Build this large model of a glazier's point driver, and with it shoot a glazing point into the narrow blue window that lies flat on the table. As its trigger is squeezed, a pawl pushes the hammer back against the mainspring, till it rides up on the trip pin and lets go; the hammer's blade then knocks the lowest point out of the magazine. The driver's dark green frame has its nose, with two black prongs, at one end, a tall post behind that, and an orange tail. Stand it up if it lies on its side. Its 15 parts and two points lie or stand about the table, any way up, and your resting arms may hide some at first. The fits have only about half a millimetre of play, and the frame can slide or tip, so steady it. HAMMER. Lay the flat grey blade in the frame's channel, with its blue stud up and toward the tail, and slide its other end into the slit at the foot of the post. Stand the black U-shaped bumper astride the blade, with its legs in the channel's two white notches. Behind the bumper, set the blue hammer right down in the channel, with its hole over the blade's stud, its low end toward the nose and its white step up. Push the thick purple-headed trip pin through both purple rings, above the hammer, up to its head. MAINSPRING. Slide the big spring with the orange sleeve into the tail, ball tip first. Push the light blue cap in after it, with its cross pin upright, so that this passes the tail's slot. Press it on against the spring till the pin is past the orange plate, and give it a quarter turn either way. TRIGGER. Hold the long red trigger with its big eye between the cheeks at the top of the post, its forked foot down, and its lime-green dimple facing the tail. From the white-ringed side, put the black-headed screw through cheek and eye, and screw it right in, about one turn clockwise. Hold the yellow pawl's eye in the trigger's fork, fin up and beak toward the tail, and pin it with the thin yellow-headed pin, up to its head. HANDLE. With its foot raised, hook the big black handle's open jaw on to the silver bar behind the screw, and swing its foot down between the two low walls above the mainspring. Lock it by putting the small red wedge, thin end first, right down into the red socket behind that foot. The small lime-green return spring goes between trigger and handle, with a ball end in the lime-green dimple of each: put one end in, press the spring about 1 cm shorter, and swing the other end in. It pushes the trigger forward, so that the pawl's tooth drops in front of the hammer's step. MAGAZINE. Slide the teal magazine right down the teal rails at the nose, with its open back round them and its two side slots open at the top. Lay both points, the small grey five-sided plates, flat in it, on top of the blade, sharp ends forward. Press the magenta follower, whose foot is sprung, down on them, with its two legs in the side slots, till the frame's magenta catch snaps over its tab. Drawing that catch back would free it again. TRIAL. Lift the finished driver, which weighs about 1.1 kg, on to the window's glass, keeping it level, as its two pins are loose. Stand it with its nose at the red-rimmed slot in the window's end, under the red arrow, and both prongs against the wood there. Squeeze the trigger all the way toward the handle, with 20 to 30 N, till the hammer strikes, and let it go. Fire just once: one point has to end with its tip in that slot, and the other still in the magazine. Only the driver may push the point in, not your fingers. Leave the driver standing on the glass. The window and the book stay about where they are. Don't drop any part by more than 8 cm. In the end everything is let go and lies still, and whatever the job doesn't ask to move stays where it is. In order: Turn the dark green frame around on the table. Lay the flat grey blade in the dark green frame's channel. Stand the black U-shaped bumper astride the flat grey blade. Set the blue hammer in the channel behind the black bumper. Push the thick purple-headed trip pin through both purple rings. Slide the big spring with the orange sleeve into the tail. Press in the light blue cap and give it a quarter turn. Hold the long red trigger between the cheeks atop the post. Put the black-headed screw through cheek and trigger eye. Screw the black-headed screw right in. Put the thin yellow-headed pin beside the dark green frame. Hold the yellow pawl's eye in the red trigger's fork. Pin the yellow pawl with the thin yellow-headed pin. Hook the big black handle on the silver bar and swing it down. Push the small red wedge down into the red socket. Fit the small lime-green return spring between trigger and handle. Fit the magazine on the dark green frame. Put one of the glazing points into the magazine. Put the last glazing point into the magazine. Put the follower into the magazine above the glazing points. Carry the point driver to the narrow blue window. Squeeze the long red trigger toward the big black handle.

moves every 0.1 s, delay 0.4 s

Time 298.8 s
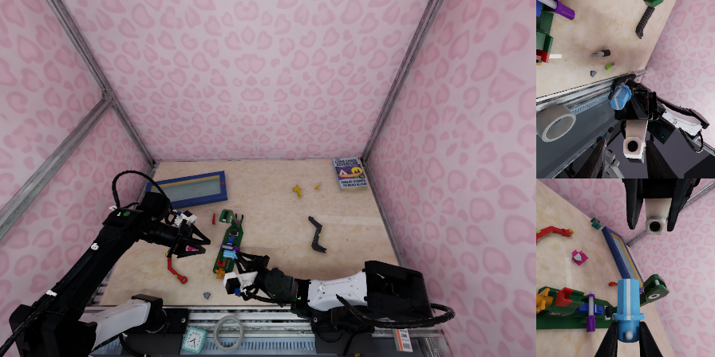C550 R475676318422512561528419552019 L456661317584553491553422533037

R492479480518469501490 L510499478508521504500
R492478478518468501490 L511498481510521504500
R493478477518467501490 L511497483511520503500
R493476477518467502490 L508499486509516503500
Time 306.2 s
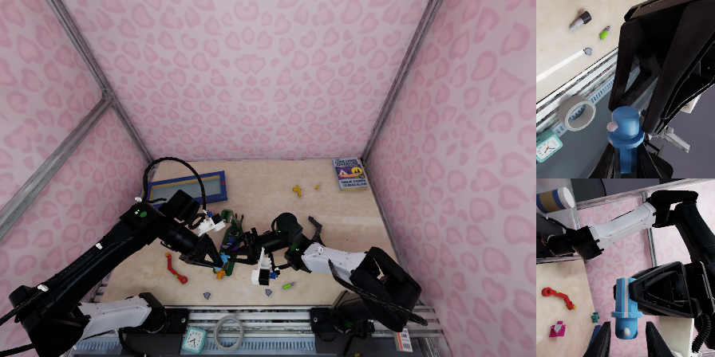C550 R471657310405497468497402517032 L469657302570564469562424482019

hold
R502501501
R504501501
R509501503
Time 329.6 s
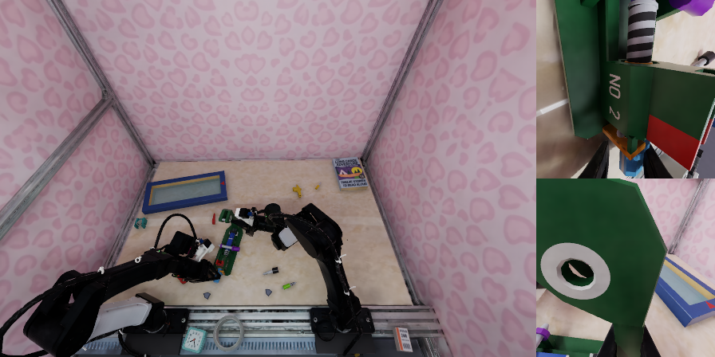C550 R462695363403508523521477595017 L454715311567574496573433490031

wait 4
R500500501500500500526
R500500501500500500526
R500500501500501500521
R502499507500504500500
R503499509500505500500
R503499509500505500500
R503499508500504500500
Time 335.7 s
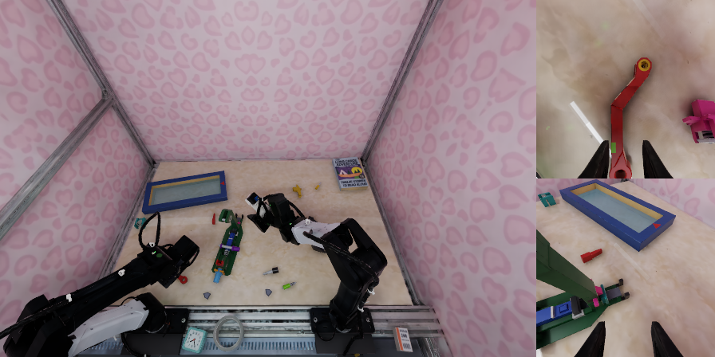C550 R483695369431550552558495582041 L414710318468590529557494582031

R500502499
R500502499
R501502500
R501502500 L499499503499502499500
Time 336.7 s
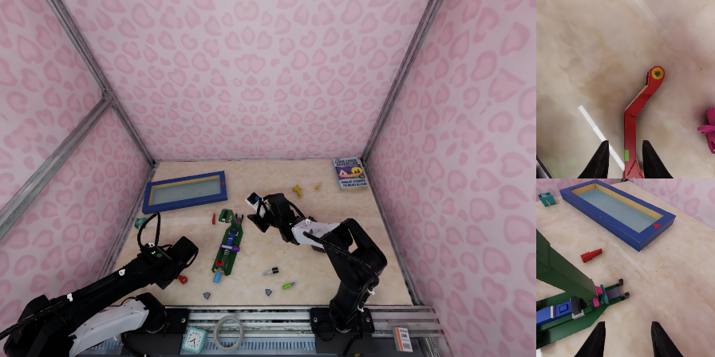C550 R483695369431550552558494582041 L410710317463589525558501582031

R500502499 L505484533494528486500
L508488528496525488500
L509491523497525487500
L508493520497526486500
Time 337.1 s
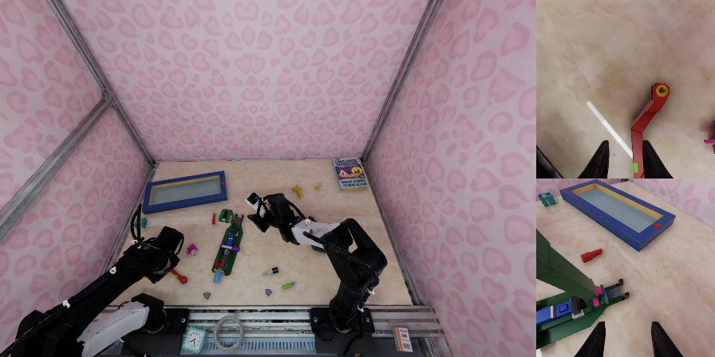C550 R483695369431550552558494582041 L405708320471594519566505575031

L507496516496526485500
L508499511496526486500
L510500507498522488500
L510499506499519489500
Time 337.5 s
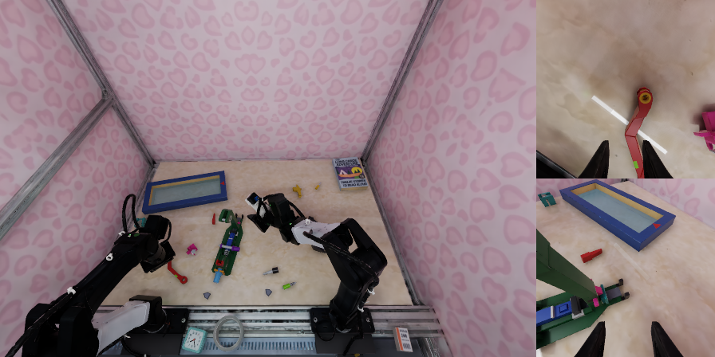C550 R483695369431550552558494582041 L404707324484598513579505561031

L508498507500517489500
L507499507499516489500
L506497509501513491500
L506497510502512492500
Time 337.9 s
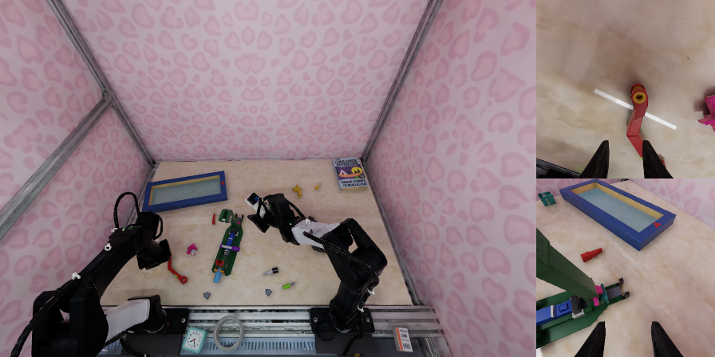C550 R483695369431551552558495582041 L404709323495600506590502544031

L505496510502511492500
L505496510503508493500
L505494511504505494500
L505493512505503495500
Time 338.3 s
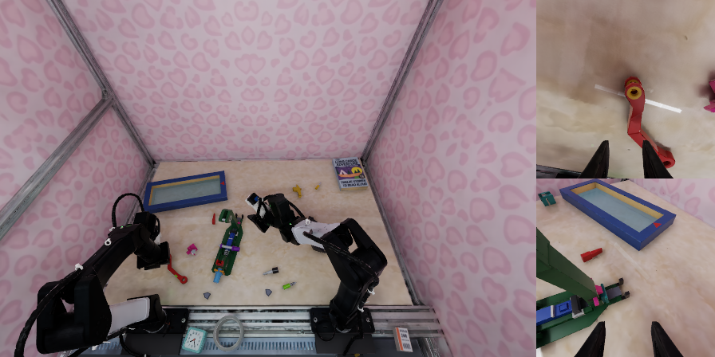C550 R483695369431551552558495582041 L404710321502600500595498532031

L504493512505501496500
L503493512505500496500
L503493512505500496500
L503494510504500497500
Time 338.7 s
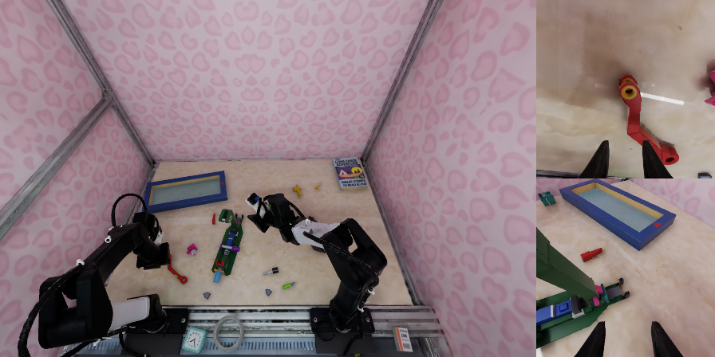C550 R483695369431551552558495582041 L404711321505600498596496526031

L503497507503500498500
L502499504
L501500502
hold
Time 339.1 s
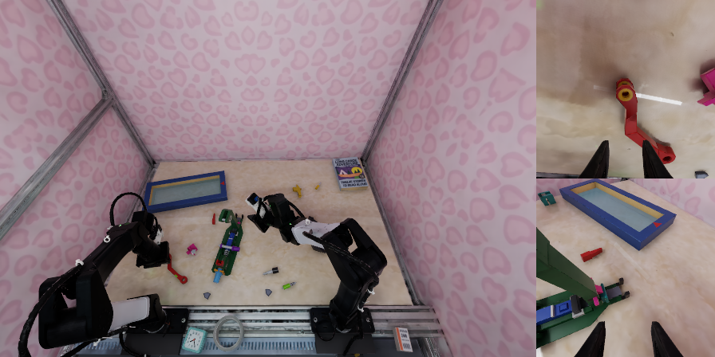C550 R483695369431551552558495582041 L405709323507600501596493526031

hold
hold
L500502501499500502500
L501504502497500504500
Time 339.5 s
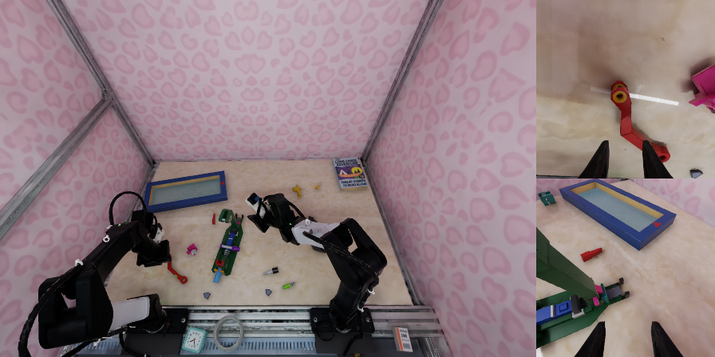C550 R483695369431551552558495582041 L405709323509600501596491526031

L501508502495500505500
L501511502494498507500
L499514501496497507500
L498514501497497506500
L496513500498497505500
L497514497498498504500
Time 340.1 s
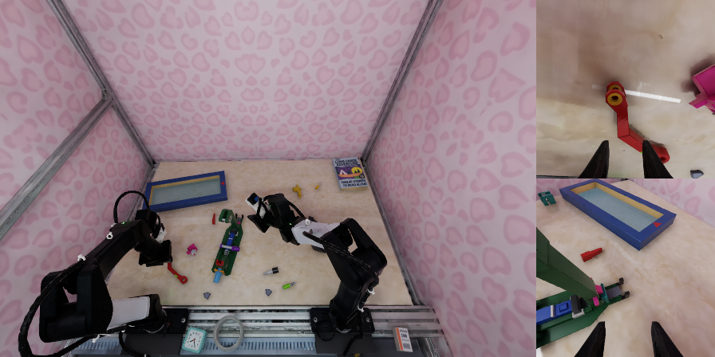C550 R483695369431551552558495582041 L407711323507600497597494525031

L498514495498498503500
L498515493498499503500
L498513493498499502500
L498512493498499502500
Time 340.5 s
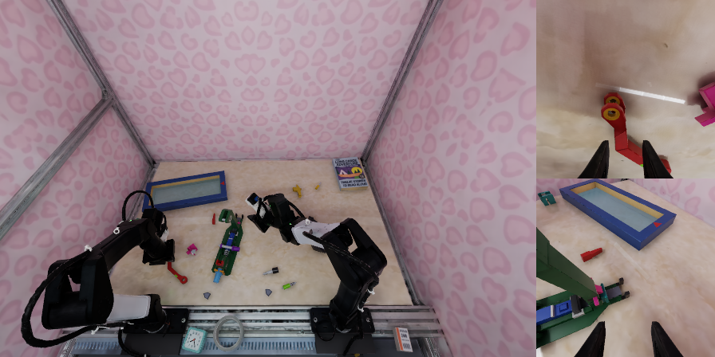C550 R483695369431551552558495582041 L406714325503600496596498526031

L499511493498499502500
L499510493497499502500
L499508492497499502500
L499507492497499502500
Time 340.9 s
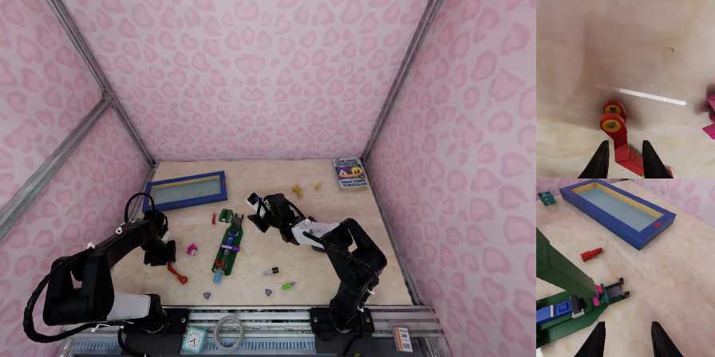C550 R483695369431551552558495582041 L406716325503600497596498526031

L499506492497499502500
L499506491497499502500
L499506491497499502500
L499505492497499502500
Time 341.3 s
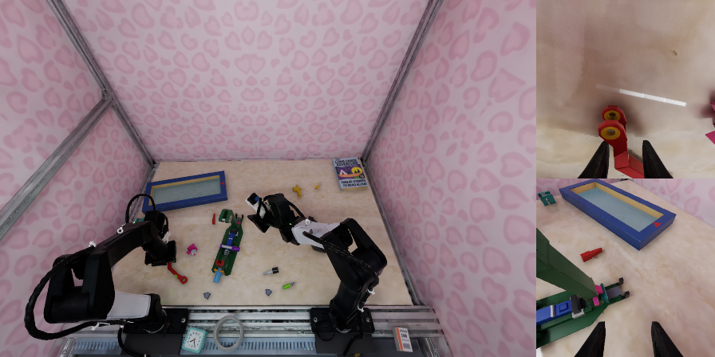C550 R483695369431551552558495582041 L406717326503600497596498527031

L499503496
L499501498
hold
hold
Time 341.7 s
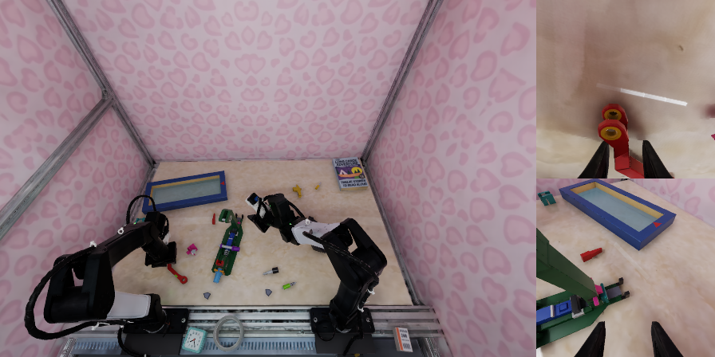C550 R483695369431551552558495582041 L406718324502600495596499527031

hold
hold
L500500500500500500470
L500500500500500500470
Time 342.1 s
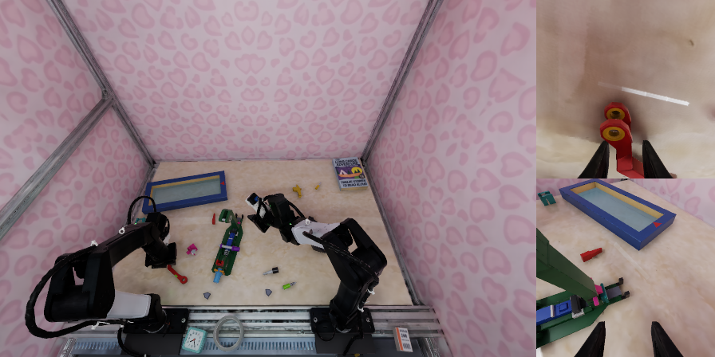C550 R483695369431551552558495582041 L406719324501600494596501528031

L500500500500500500489
L500500500500500500489
L500500500500500500489
hold
hold
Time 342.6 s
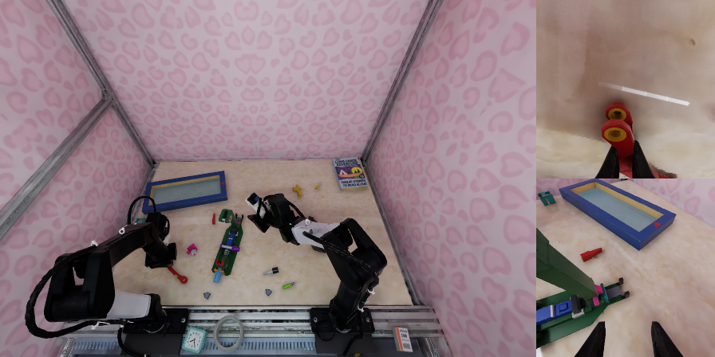C550 R483695369431551552558495582041 L406719324501600494596501528012

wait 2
L500494500
L500488500
L494478504501501500490
L489468509501502500490
L477471519502505500490
L468480522501508500490
L466490520499510500490
L466495520498513500490
L466495523500514500490
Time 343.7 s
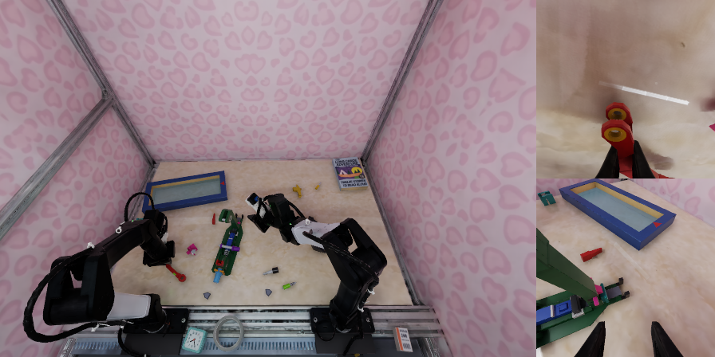C550 R483695369431551552558495582041 L404713327501600496596500528012

L466494524501513501490
L472495520501511501490
L477497517501510501490
L480499515501509500490
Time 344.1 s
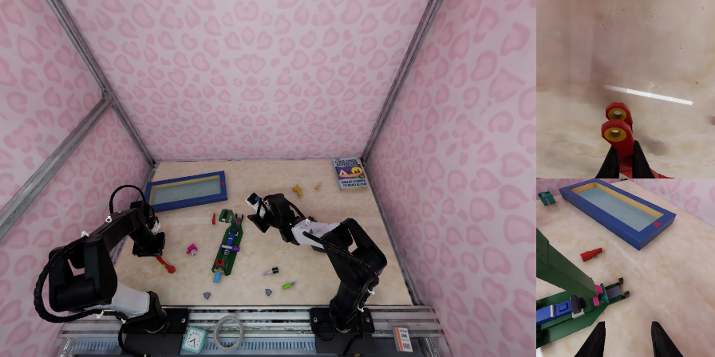C550 R483695369431551552558495582041 L393711333501600494598500522012

L481500514501508500490
L482499514502506500490
L484498513502505501490
L486497513503505501490
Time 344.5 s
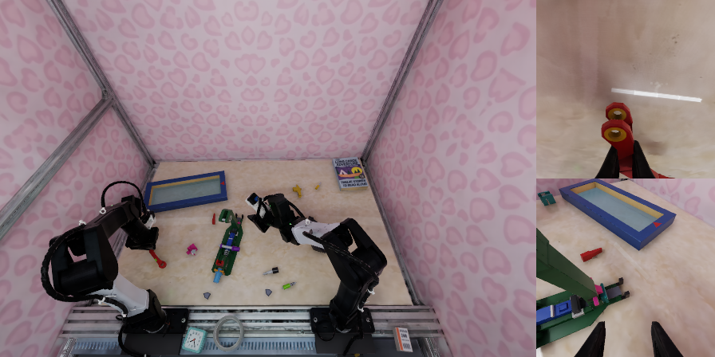C550 R483695369431551552558495582041 L386712338500600494599501514012

L488497511503504501490
L490500510502503501490
L491502509502502501490
L491504509
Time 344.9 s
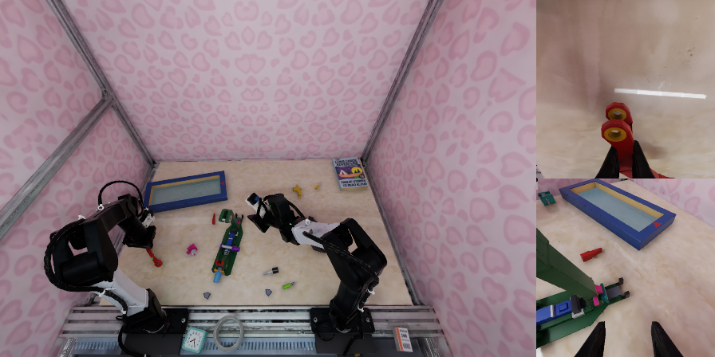C550 R483695369431551552558495582041 L382713340500600493600501510012

L492502508503502501490
L493499507503501501490
L493498505
L494498504
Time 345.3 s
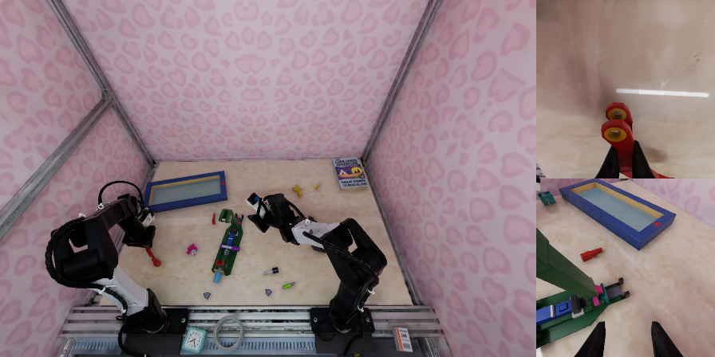C550 R483695369431551552558495582041 L381714340500600492600501508012

L495498503
L495498503
L496498503
L497498503
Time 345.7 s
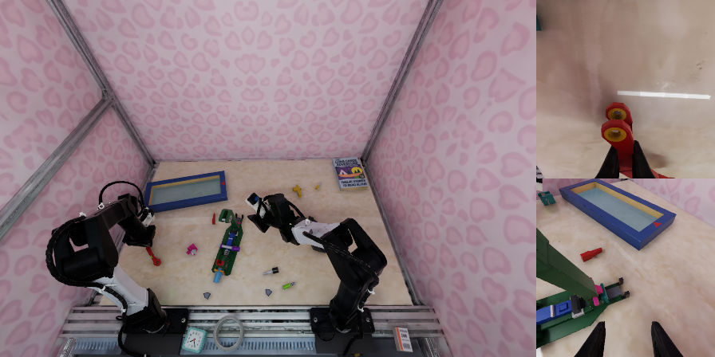C550 R483695369431551552558495582041 L381715341499600494600501508012

L498498504
L499499504
L499499502
hold
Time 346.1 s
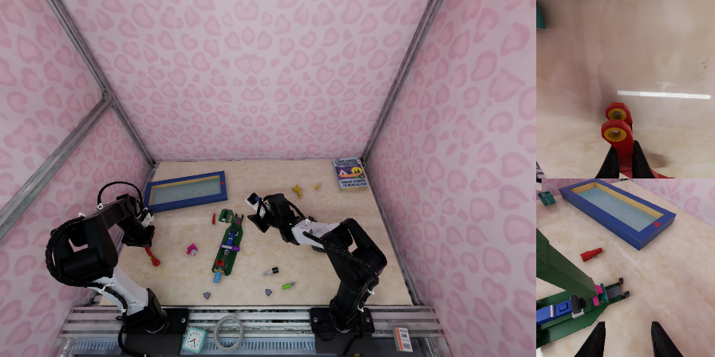C550 R483695369431551552558495582041 L380715341499600494600501507012

hold
hold
L501502500
L501503500
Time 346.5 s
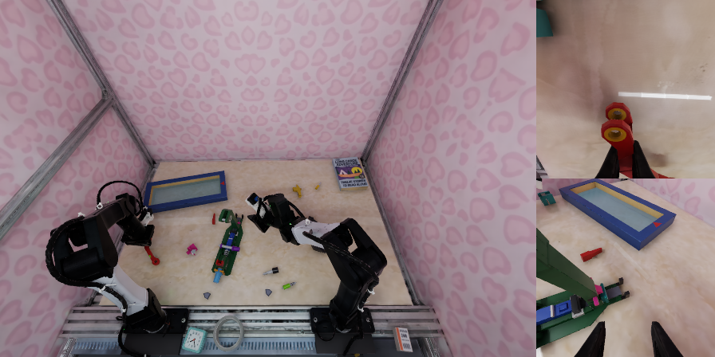C550 R483695369431551552558495582041 L379714342499600495600501507012

L502506500
L503508500
L504507499
L504509497
L505510496
L505511495
L506511494497500499490
L506509494
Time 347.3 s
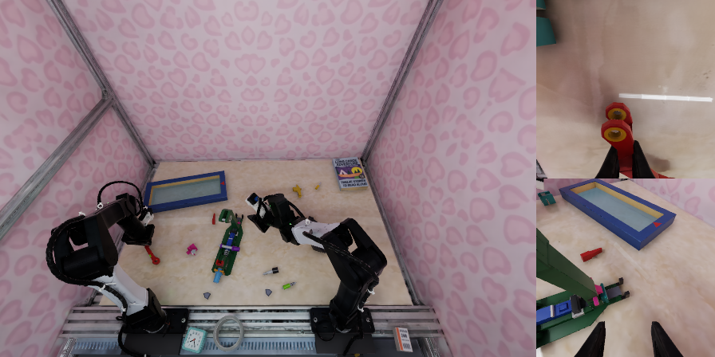C550 R483695369431551552558495582041 L379715343498600496600502507012

L506507494
L505506494
L505506494
L505505494
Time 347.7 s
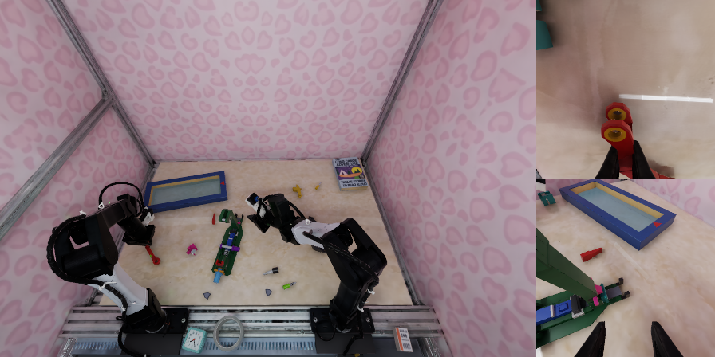C550 R483695369431551552558495582041 L379717343498600496600502507012

L504505494
L503503496
L502501498
hold
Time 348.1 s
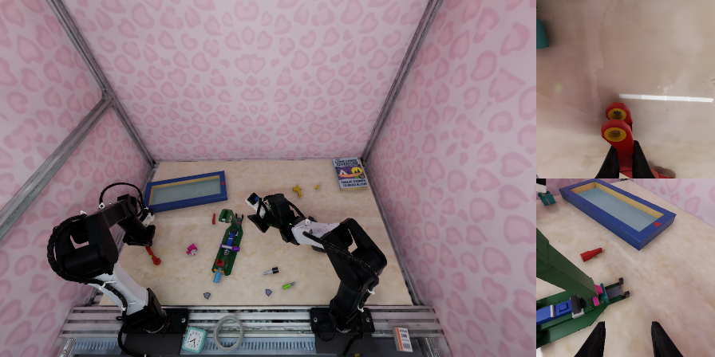C550 R483695369431551552558495582041 L379718343499600495600502507012

hold
hold
hold
L500500500500500500514
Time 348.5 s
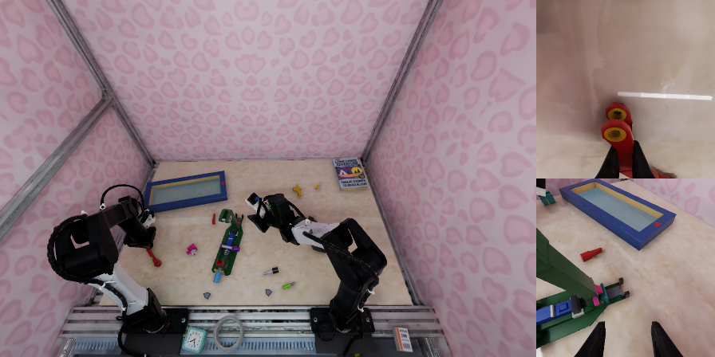C550 R483695369431551552558495582041 L380719342499600494600501507012

L500500500500500500514
L500500500500500500512
hold
hold
hold
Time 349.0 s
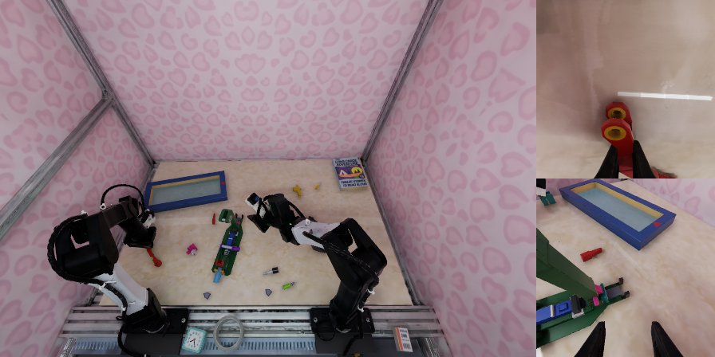C550 R483695369431551552558495582041 L380719342499600494600501508018

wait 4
L500495500
L500491500
L500482501
L500472502
L499467502505496501500
L499466502509492503500
L501470497512487504500
L503477492514483504500
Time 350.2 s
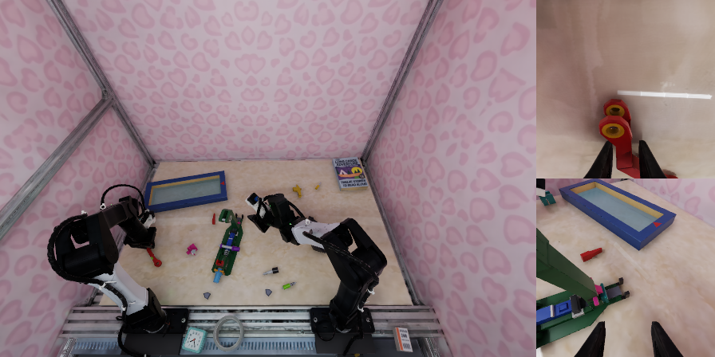C550 R483695369431551552558495582041 L380717341500600492600501508025

L505483490515480504505
L504484494517479505505
L502485499519478506505
L500488500520477507500
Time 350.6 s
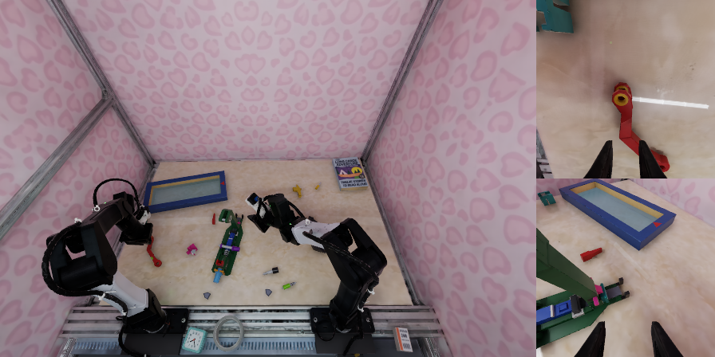C550 R483695369431551552558495582041 L381709340496600501599504517025

L500495501520477507500
L498500502519478507500
L495499506516482506500
L494497509515484506500
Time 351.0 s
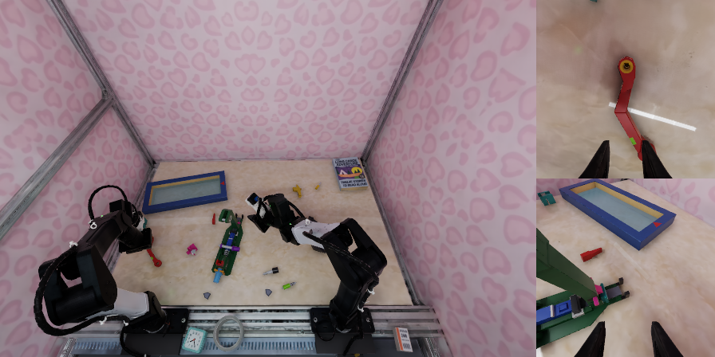C550 R483695369431551552558495582041 L384707335490599513593504537031

L493495510515486506500
L494497508515487506500
L494497507514488505500
L494496508514488505500
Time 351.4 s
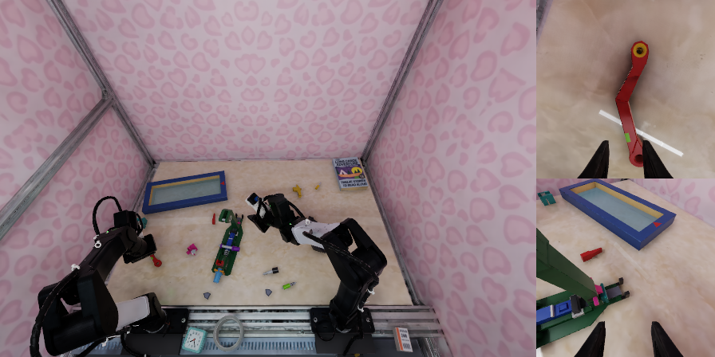C550 R483695369431551552558495582041 L385710332483596521585504553031

L494495508514488505500
L494493510512491505500
L493491511509494504500
L493490512508497504500
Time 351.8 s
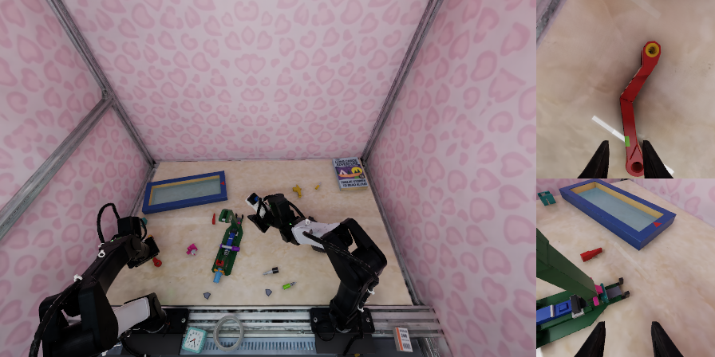C550 R483695369431551552558495582041 L386712331477594527578501562031

L493491511507498503500
L494491509506499503500
L495492509505499503500
L495493507504499503500
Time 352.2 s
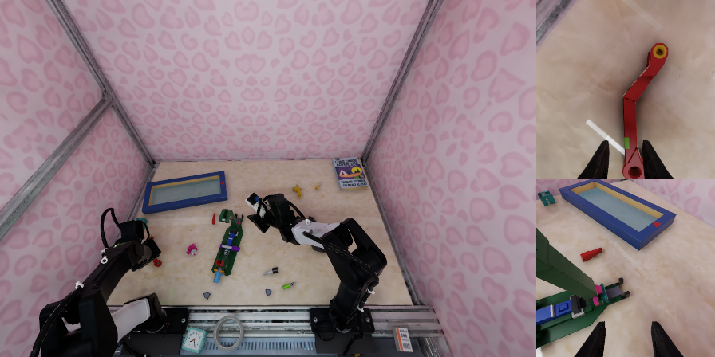C550 R483695369431551552558495582041 L386712331473592530574500567031

L497495505503499502500
L498496504
L499497502
hold
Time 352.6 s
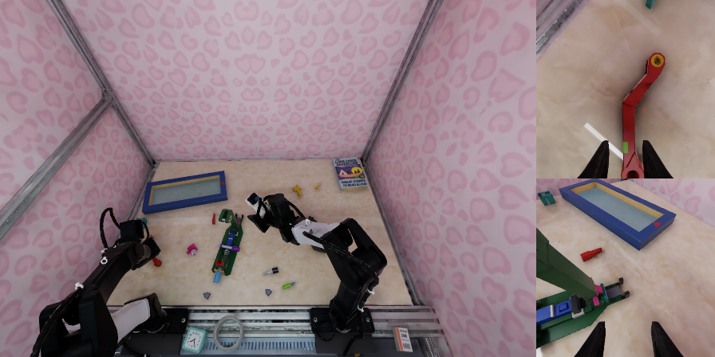C550 R483695369431551552558495582041 L385711332471590532573499568031

hold
hold
L499501501501501498500
L498503501502500497500
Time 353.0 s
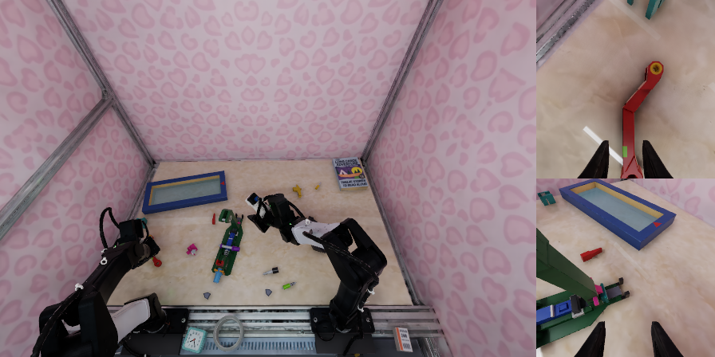C550 R483695369431551552558495582041 L384710333470589534573498568031

L498507503503501494500
L499511504504502492500
L500516504503503492500
L502518504501504494500
L503516505501504495500
L502513506501503497500
L501512505501503498500
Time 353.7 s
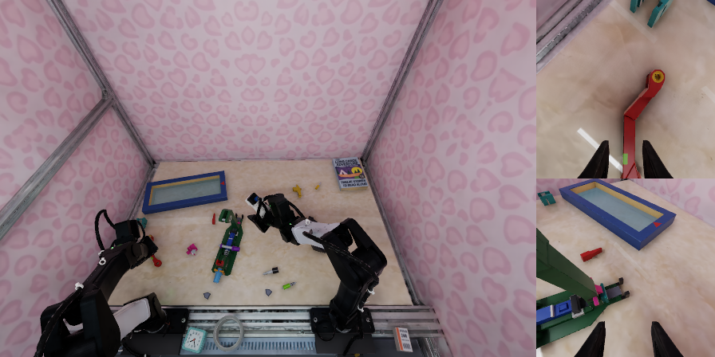C550 R483695369431551552558495582041 L382712334473589537571492570031

L500512504501502498500
L500511503500502498500
L500510502500502498500
L501508501
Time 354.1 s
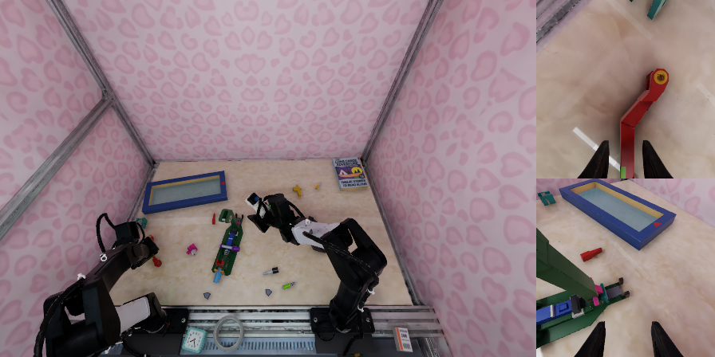C550 R483695369431551552558495582041 L382715336476589538572490569031

L502507500
L502506498500502498500
L502507497499502498500
L503507497499502498500
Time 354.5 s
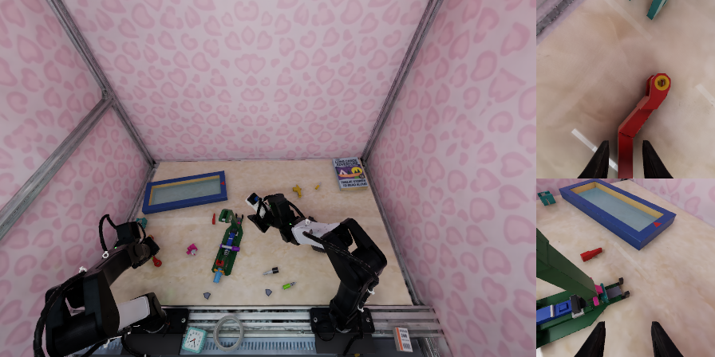C550 R483695369431551552558495582041 L382717337476589538572490569031

L503506497499502498500
L503505497499502498500
L501503498
L501502499
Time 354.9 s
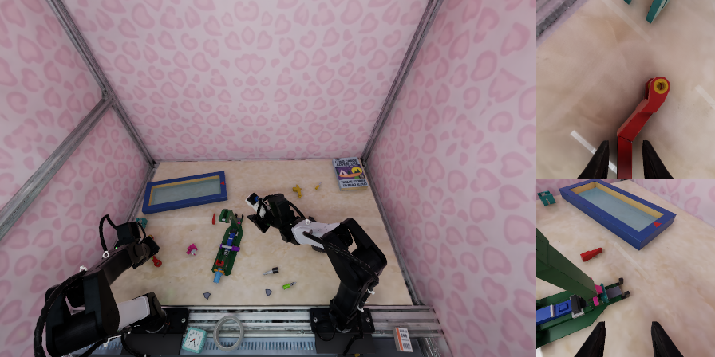C550 R483695369431551552558495582041 L382717337476589539572489569031

hold
hold
hold
hold
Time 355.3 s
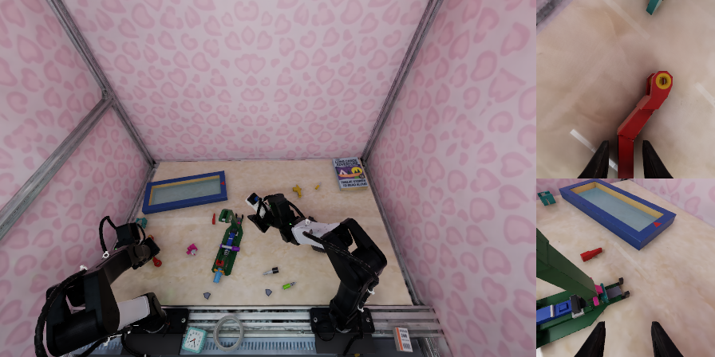C550 R483695369431551552558495582041 L382718337478590539573488568031

L500500500500500500469
L500500500500500500469
L500500500499500500488
L500500500500500500489
L500499500500500500489
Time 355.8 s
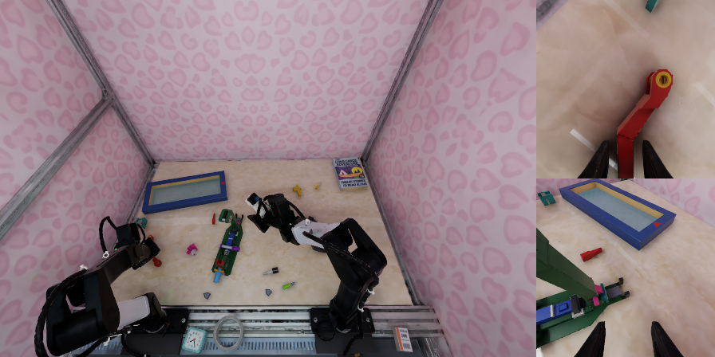C550 R483695369431551552558495582041 L383718337479590539573488567013

hold
hold
hold
hold
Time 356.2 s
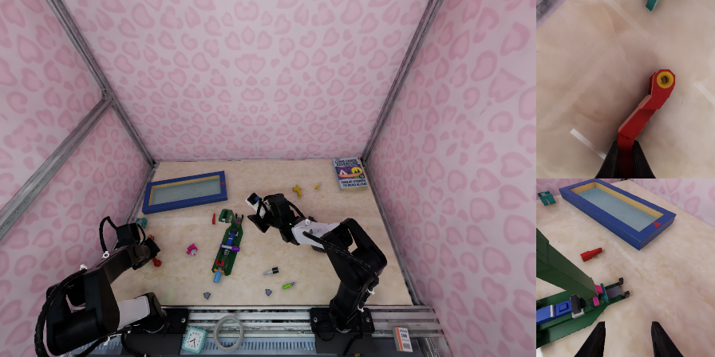C550 R483695369431551552558495582041 L383719337479590539573488567012

hold
R506501494501499497500 L500493500
R512502488501497494500 L500487500
R521503476502494488500 L501478501500501499490
R526499467504491485500 L502470503500501498490
R523496469504490486500 L503472503500501497490
R523500466504489484495 L510478501498504492490
R525507462503488482495 L517484498496506488490
R525510462501489482500 L518487498496507487490
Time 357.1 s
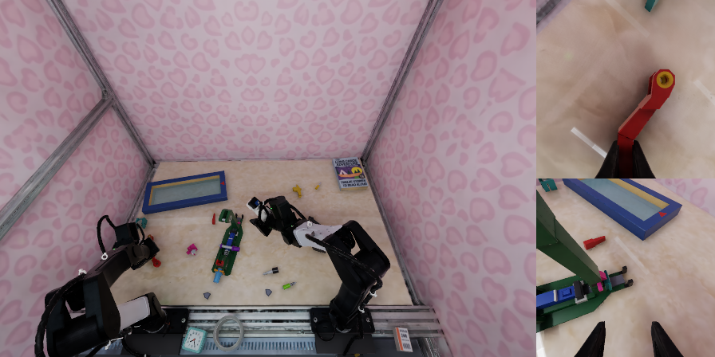C550 R487697363433556549553490584041 L383714337479590539573488567012

R527509461502489481500 L522486499496509485490
R527509460502488480500 L525487498496510483490
R525511463501489482500 L523489499496509484490
R524513462501489480495 L532488498496511482490
